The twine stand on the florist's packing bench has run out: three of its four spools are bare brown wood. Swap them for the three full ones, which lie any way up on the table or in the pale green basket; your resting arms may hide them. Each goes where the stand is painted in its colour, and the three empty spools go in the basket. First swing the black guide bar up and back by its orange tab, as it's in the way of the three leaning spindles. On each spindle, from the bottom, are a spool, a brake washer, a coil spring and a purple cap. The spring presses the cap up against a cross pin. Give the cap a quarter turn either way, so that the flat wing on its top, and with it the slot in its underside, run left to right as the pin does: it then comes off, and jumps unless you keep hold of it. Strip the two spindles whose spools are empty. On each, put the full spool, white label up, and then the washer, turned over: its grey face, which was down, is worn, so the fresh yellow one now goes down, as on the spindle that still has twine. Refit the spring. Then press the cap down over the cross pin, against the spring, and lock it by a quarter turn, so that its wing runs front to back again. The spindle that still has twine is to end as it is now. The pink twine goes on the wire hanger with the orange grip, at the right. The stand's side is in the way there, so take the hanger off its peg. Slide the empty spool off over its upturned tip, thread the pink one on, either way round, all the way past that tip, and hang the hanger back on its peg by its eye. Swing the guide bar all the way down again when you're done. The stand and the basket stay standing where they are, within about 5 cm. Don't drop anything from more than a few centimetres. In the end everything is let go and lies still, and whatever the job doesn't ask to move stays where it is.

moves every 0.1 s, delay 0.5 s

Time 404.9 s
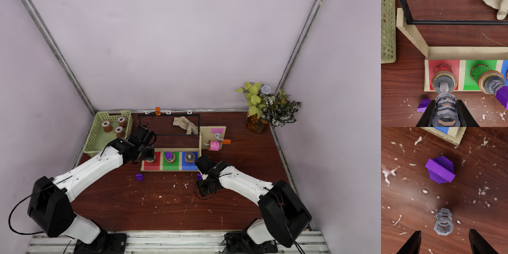C551 R518716329493598517591500541059 L447688363500586551600499501026

hold
hold
hold
hold
L500502500
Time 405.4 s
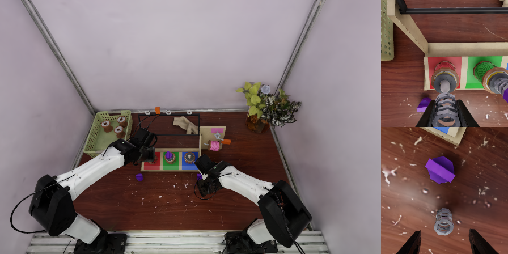C551 R518716329493598517591500541059 L447691362499587549600501501026

L500504501
L500506502
L500507503
L500507503
L500506503
L501506504
L501506504
L501507504
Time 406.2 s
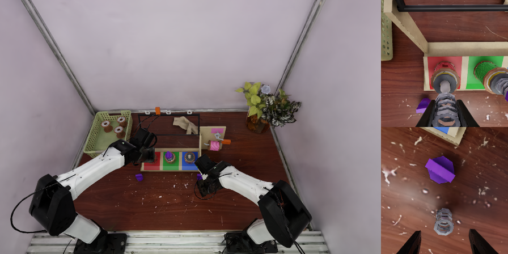C551 R518716329493598517591500541059 L447692362499588548600500500026

L501507504
L501506504
L501506504
L501505502
L500503501
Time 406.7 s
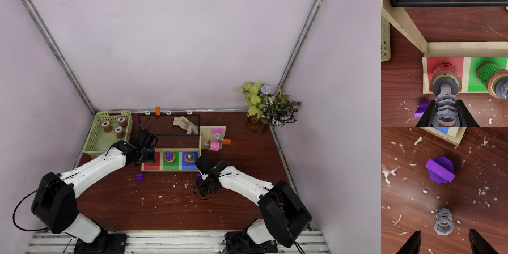C551 R518716329493598517591500541059 L447695363499588548600501501026

L500502500
L500502500
hold
hold
hold
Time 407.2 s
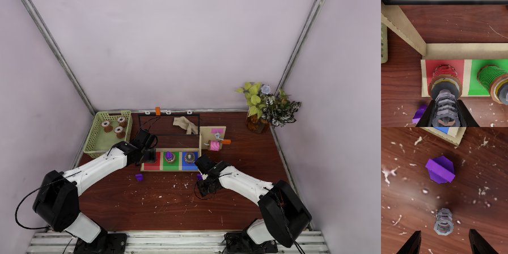C551 R518716329493598517591500541059 L447697364500587549600500501026

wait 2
R499506500500497500500 L500504500
R498512500500495500500 L500507502
R498517500499494499500 L500506502
R499523499499495499500 L500504501
R501525498498496499500 L501501500500500500524
R501524498498497499500 L501500499500500500524
R500517499 L500500500500500500521
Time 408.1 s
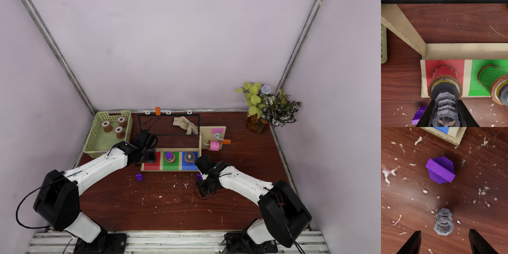C551 R518716330493598517591500541059 L447698365499587549600500501026

R501513499
R502510497 L501489494
R503509496 L502477488500501500500
R504510495 L498471484498507502500
R505510494 L496463484498513503500
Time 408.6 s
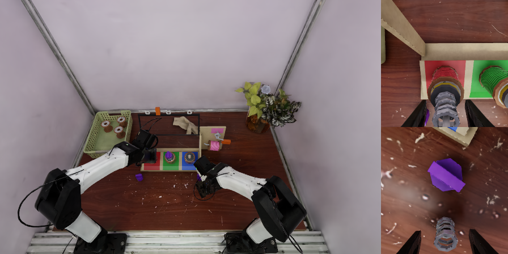C551 R517721330492598516589500545059 L447699365499587548600500501048

R504508495 L494466486497519504500
R503505497 L493474486495523506500
R501501500 L491484486493526507500
L492487487492527507500
R500500500500500500460 L493488487493529506500
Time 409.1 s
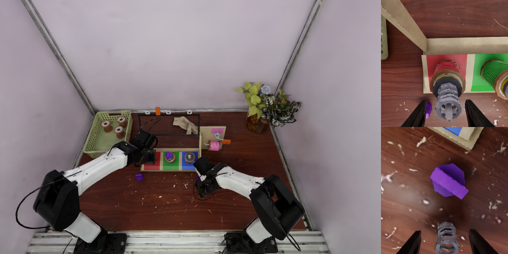C551 R516723331492598517589500546059 L446697362499589546600502498048

R500500500500500500460 L494488489494529506500
R500500500500501500460 L494491488494529506500
R500500500500500500474 L494492488493529506500
R500500500500500500475 L494495489493530506500
R500501500500500500475 L494499489492530506500
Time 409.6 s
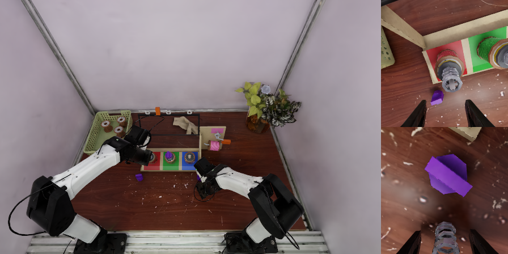C551 R517724330492599515589500546050 L443692358504593538595508471048

R500489500 L494504488492530507500
R501477499 L495505488492529507500
R497463503502502500490 L495505489492528506500
R493450507504503502490 L494505490492527505500
R492455508504503502490 L496503492494521503500
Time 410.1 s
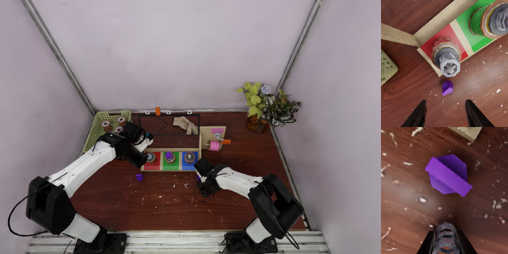C551 R517724330492599515589500546026 L440691355507596527580511440048

R492458509505506501490 L496503492495519503500
R492460510505509500490 L497503492495518503500
R490456514506511500490 L496506492494519503500
R487454520509513501490 L495510491493519504500
R486456522510515501490 L494512490493520504500
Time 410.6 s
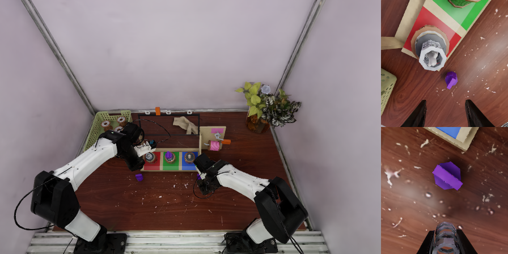C551 R516716331491598517589500546026 L437696351505599516555510417048

R488464520509515500490 L494513490493519504500
R488468521508515500490 L493523489493517504500
R489469522509515500490 L493533489493516504500
R486467526510517500490 L495534492495512503500
R484465528512518501490 L497529498498507502500
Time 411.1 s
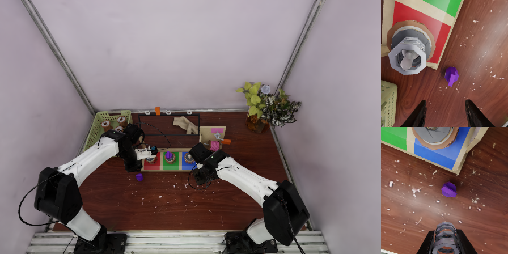C551 R510700337490596524593501537026 L435699350503599510535508407048

R486469525511516501490 L499518503501504501500
R488476524511516501490 L500509504
R490482522511516501490 L500503502
R492486518509513500490
R494492517508511500490 L498500498
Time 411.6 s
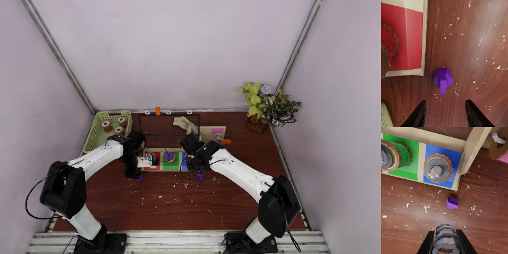C551 R503689346493594535598500522026 L433710346499600500516500401048

R495495516508509501490 L498500497
R495497516508508501490 L498500497
R494496514508506501490 L498500497
R496497513507505501490 L498500497
R497498511506504501490 L498500497
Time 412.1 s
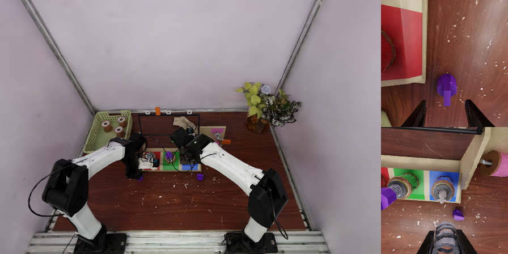C551 R498685353497590543600499507026 L433713347500600503514503401048

R498500510505503501490 L499500497
R500503510504503500490 L499500497
R501506509504503499490
R501503508504502499490
R502500507504502499490
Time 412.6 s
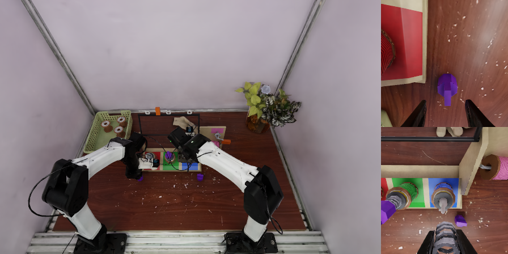C551 R497686357500589546600500501026 L433713347499600503513503401048

R501497507504502500490
R502496506504503500490
R503497506503503499490
R503497505503502499490
R502498504
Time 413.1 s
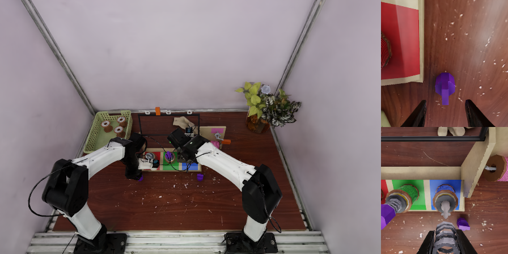C551 R496688358499588547600500501026 L433713347499600502513502401048

R501498502
hold
hold
hold
hold
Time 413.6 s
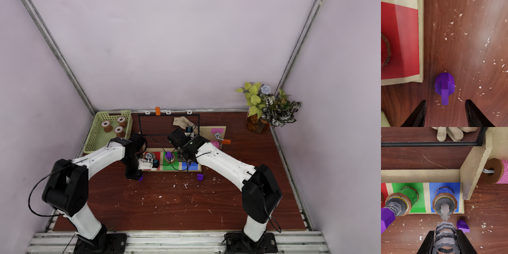C551 R496688359500587549600500500026 L433713347499600501513502401048

R499500500496500500490
R499501501493500500490
R498501502490500501490
R497501501488499502490
R496502499490498502490
R496504497492498502490
R496506496494497501490
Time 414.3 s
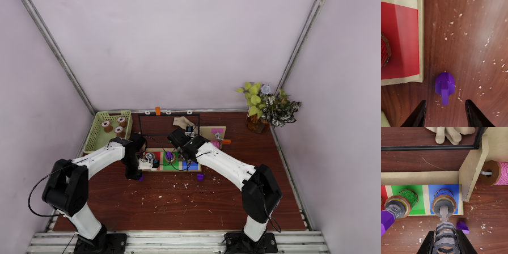C551 R497688360501587550600499499026 L433713347499600501513502401048

R496506498496497501490
R496504499497497502490
R496502499497497502490
R496502498497497502490
R495502497497497501490
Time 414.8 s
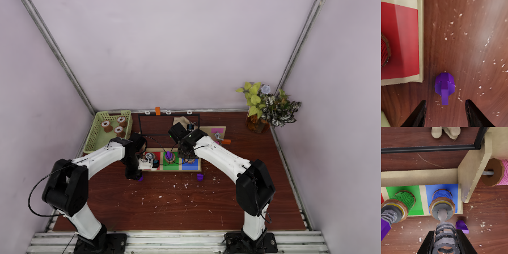C551 R497690362502591542600499497026 L433713347499600501513502401048

R495502497498497501490
R495501497498497501490
R496501498498497501490
R497500498
R498500499
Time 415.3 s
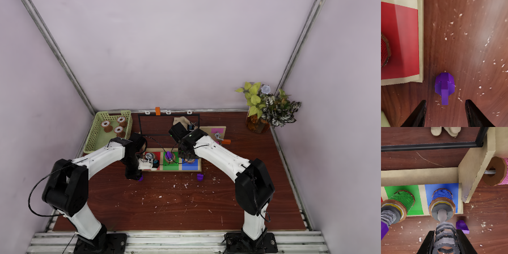C551 R497690362502591541600500496026 L433713347499600501513502401048

hold
hold
hold
R500498501
hold
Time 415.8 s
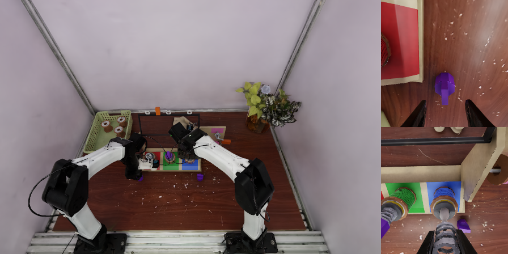C551 R496691362500592539600500499026 L433713347499600501513502401048

hold
hold
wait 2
R500502501
R500504502
R500506502
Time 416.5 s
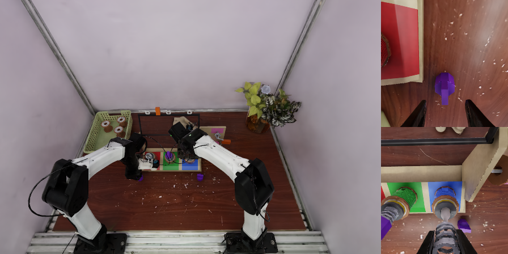C551 R496691362500592539600501499026 L433713347499600501513502401048

R500507503
R500508504
R501510504
R501512504
R502513503
R502514502
R502514503
R502515503
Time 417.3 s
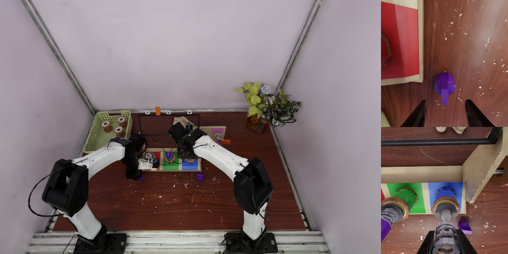C551 R495692362499592539600501499026 L433713347499600501513502401048

R501517504
R502517504
R502517504
R502517504
R502516504
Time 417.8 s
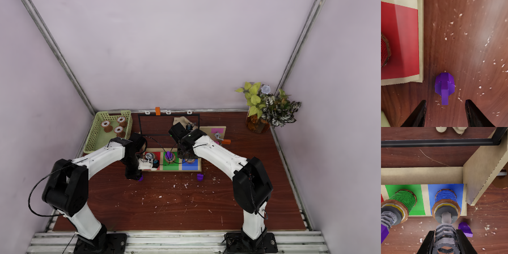C551 R495693363499592539600501500026 L433713347499600501513502401048

R501516504
R502516504
R502516504
R501515504
R501514503
R501515503
R501515503
R502515503
R501515503
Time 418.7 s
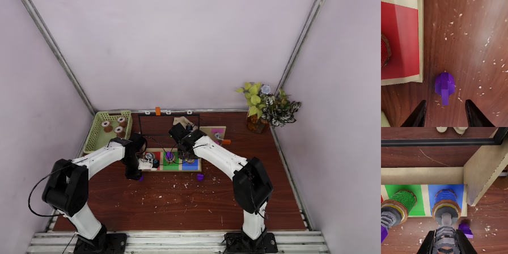C551 R495693363499592540600501500026 L433713347499600501513502401048

R501515503
R501515503
R502514503
R501515503
R500510501
R498505499
R499500498500500500490
R498496497501500500490
R499495495504500500490
R500495493507501500490
R502494493509501499490
R502494492509501499490
R502494493506502499490
R501491495505502501490
R500486498505502502490
R500486498505502502490
R501486498505502502490
R501486497504502502490
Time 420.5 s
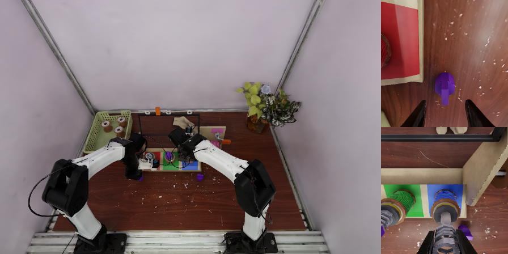C551 R496695362501590544600499501026 L433713347499600501513502401048

R500487498504501502490
R500491499
R501497500
R501502500
R501503500
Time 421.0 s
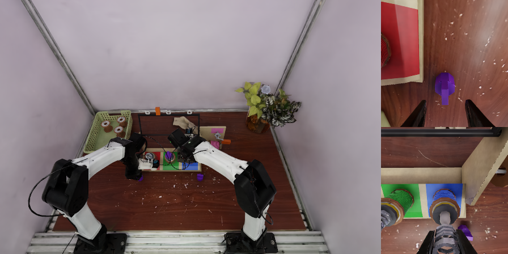C551 R496695361501589546600499500026 L433713347499600501513502401048

R501502500
hold
hold
hold
hold
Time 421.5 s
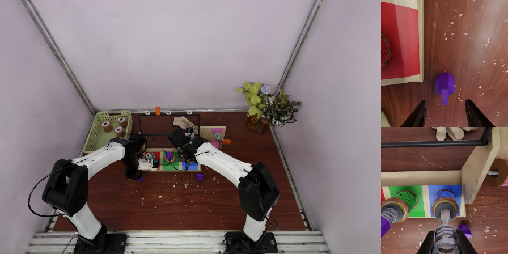C551 R496691361500587549600501499026 L433713347499600501513502401048

R500503501
R499505501
R500507502
R502508504
R502509505
R500509504
R500510505
R500511505
R501513505
R501514505
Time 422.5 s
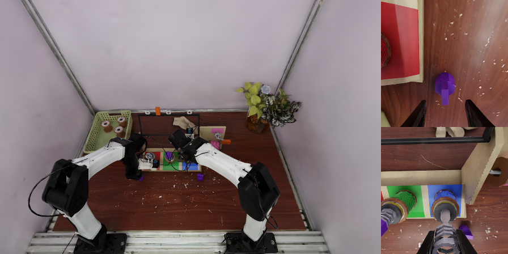C551 R496693361500587549600501499026 L433713347499600501513502401048

R501516505498500498490
R500516505497500498490
R500514504497500498490
R501512503
R500508503
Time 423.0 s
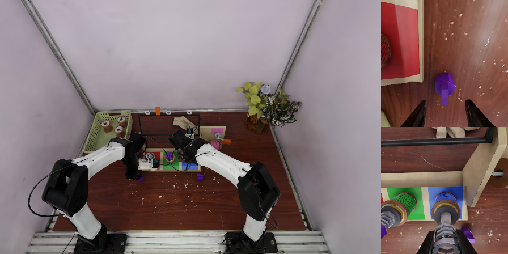C551 R496694362499587550600502499026 L433713347499600501513502401048

R500507502
R500508502
R500508502
R500507502
R500503501
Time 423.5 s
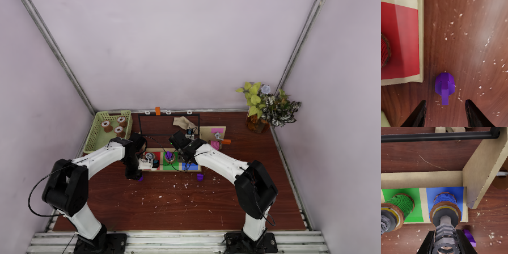C551 R496697363500587549600501498026 L433713347499600501513502401048

R499500501
hold
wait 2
R499503501 L500506501
R499505503 L500512501499499500500
R499505502 L500517501
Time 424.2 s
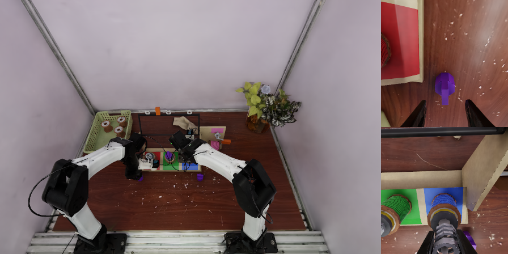C551 R496698363501587548600500498026 L433713347499600501513502401048

R499503502 L500519501
R499501501501499500525 L500517500
R500500500501499500525 L500512500
R500500500501500501522 L500507501
L500506501
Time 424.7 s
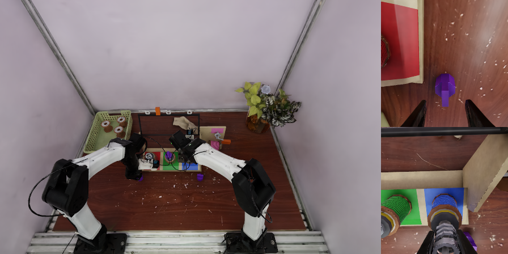C551 R496699364501588548600500498026 L433714347499600502513502401048

L499506500
R501501499 L499505499
R501501499 L499503500
R501499499
hold
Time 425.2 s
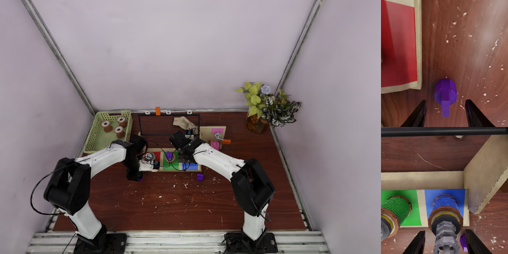C551 R496700364500588548600500499050 L433717347499600502513502401048

R500487493
R498475488500499500500
R502469484498493498500 L501500500500500500460
R504463484498487498500 L501500500500500500460
R505468484496481496500 L501500500500500499469
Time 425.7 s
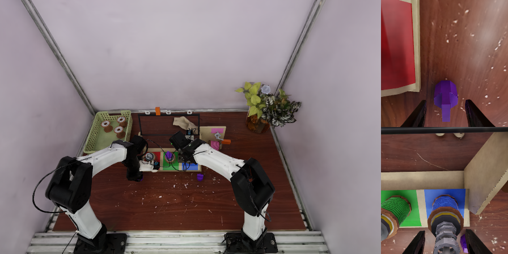C551 R496700364501588548600500499050 L433719347499600501514501401048

R506476485494476495500 L501500500500500499490
R506485487493473493500 L501500500500500500492
R507489488492472493500 L501500500500500500492
R506490488492471493500 L501488500500501500492
R504489488493470494500 L500476500
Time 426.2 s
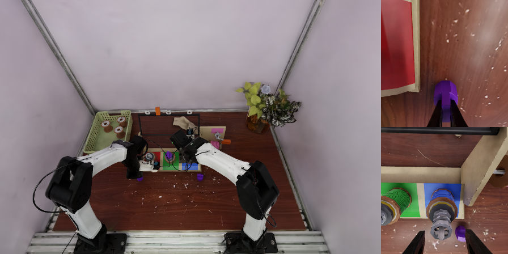C551 R497695361499589546600498505050 L432719347498600501514501401009

R504490488493471494500 L503461501501501500492
R505491488493471495500 L505451501503502500492
R503491491495477497500 L504457498503502500492
R503494491495477496500 L504458497504503500492
R503495490495475496500 L506459496504503501492
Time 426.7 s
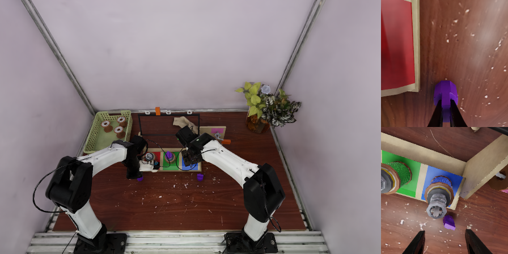C551 R501693356495593536594492534050 L432718347498600500514501401008

R503497490494475496500 L510453501507504502492
R504499491494476496500 L512448505511504502492
R503500492494478496500 L509451505512504502492
R503504491493477495500 L508454505512504503492
R504508490492475494500 L508456506513503504492
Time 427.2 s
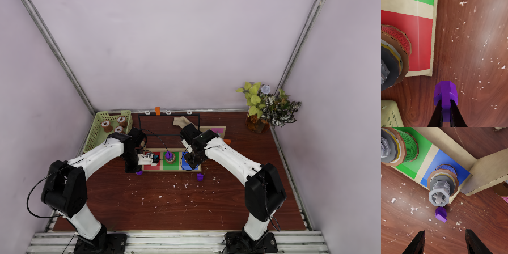C551 R504693353493596526579489560050 L434706349500600504513504401008

R505514489491473494500 L512456510516504504492
R506517488490471493500 L514456512518505503492
R507521487489471493500 L511473513517504503492
R508525486488470492500 L507488515515503503492
R508530486489475493500 L502500514511501502492
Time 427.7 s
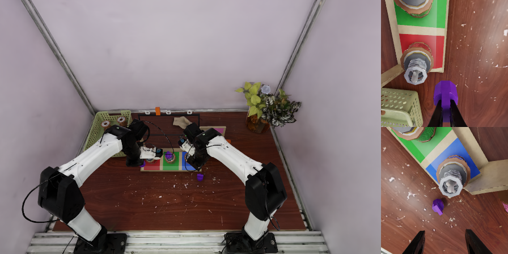C551 R507694351493598519560489579050 L441691352501599515507515401008

R507531486491481495500 L499504513509500502492
R505528488492486496500 L498502512508500501492
R501523493494489498500 L498500512507500501492
R499519496496493499500 L498497510506500501492
R500517495496495500500 L499495508506500501492
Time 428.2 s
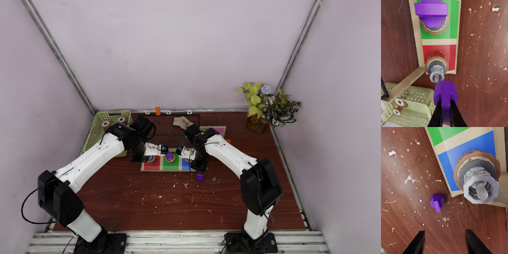C551 R509700349496599509532492594050 L447683355500596528501528404008

R500515495496497500500 L498495506505500501492
R499515496496498500500 L497495505504500502492
R499515495496498500500 L497495504504501502492
R500516494496498500500 L497495504504500502492
R500513494496499499500 L498495504504500501492
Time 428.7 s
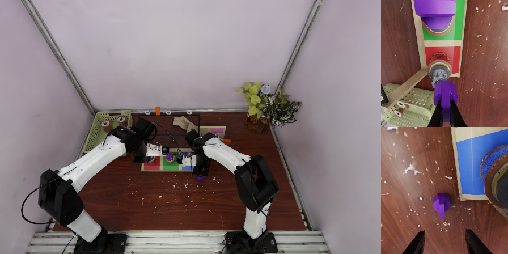C551 R511708347500600504518496598050 L447686357501595531501531405008

R499509494496499499500 L498495502503500501492
R499507495496499499500 L499496501
R500506494496499499500 L500496500
R500506494495499499500 L500497500
R500506493495499499500 L500498499
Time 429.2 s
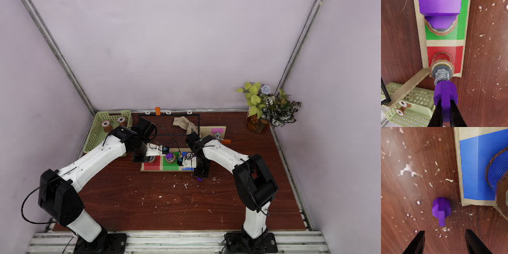C551 R511712347499600505516495599050 L447686358500595533501533405008

R500504494496499499500
R500501495497499500500
R500499496
R500499498
hold
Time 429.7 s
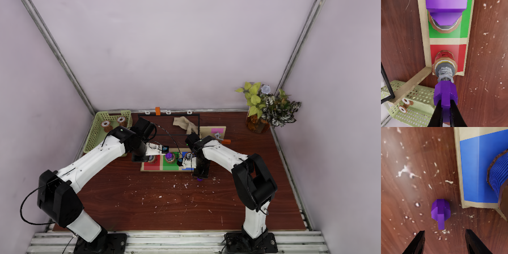C551 R511713347500600504516496599050 L446685359499594535501535406008

hold
hold
R499499501
R499499501
R499499501
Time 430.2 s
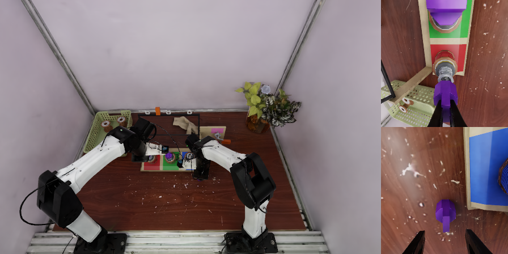C551 R511714346500600501516499599050 L446685358499594535501535406008

R499499501
R500499501
R500499501
R499499501 L501502500
L502504500499501501492
L501505502
L500506503
L500508504
L501510504
L501509504
L502507504
L502506504
L501506503
L501506503
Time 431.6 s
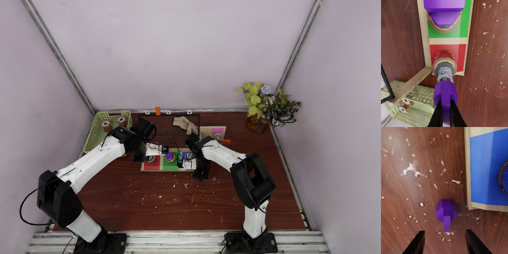C551 R511714346500600501515499599050 L446686358499594535500535406008

L501506503
L501506503
L500504502
hold
hold
hold
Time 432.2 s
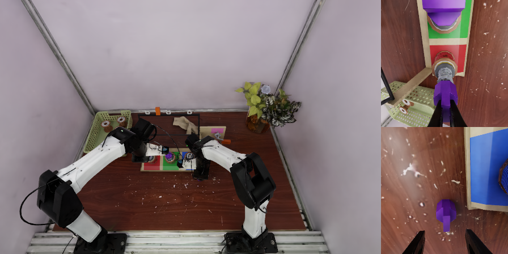C551 R511714346500600501515499599050 L446686359499594535500535406008

L500502501
L499504501
L500506502
L500507502
L500508502
L500508502
L500506502
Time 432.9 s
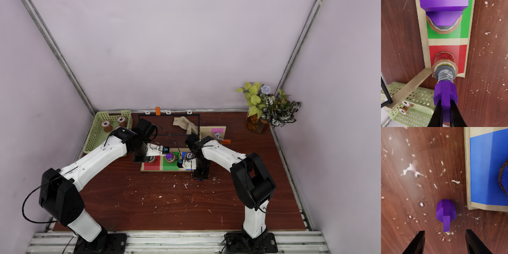C551 R511714346500600501515499599050 L446688359498594535499535406008

L500504501
L500504501
L500504501
L500504501
L500503501
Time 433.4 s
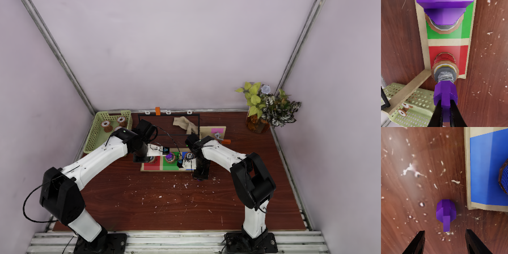C551 R511714346500600501515499599050 L446690360498594535499535406008

L500502500
hold
hold
hold
hold
L500501500500479492492
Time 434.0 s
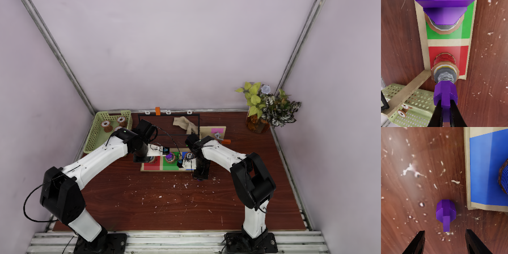C551 R511714346500600501515499599050 L446690360498594535499535406008

L500501500500458484492
L500501500500440478492
L500500499500430474492
L500500499500426472492
L500500499500424472492
L500499499500423471492
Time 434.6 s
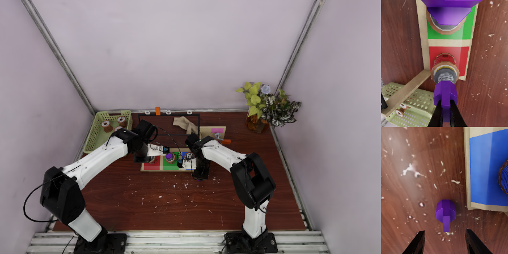C551 R511714346500600501515499599050 L446691361499594535508535407008

L500499500500422471492
L500499500500443479492
L500499500500463487492
L500499500500481493492
L500499499500489497492
